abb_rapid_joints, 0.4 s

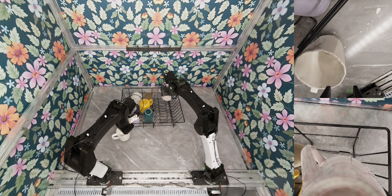R joints 26 130 130 -58 12 17, 523 -96 176, 54 4 -84, 9 -100 1, 80. L joints -26 86 75 -78 1 16, 228 190 156, 0 -1 -100, -67 -74 0, 30. Camera -122 65 899, 63 -1 -77, 0 -100 0
T_ROB_R: MoveAbsJ [25.8,130.1,130.0,-57.9,11.9,17.2], vmax, fine, tool0;
T_ROB_R: g_MoveTo 79.8;
T_ROB_L: MoveAbsJ [-25.9,85.7,74.7,-78.2,0.8,15.5], vmax, fine, tool0;
T_ROB_L: g_MoveTo 29.7;

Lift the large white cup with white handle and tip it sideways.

T_ROB_R: MoveAbsJ [25.6,128.9,127.3,-55.7,11.7,16.7], vmax, fine, tool0;
T_ROB_R: g_MoveTo 38.0;
T_ROB_L: MoveAbsJ [-25.9,85.7,74.5,-78.1,0.8,15.4], vmax, fine, tool0;
T_ROB_L: g_MoveTo 29.9;
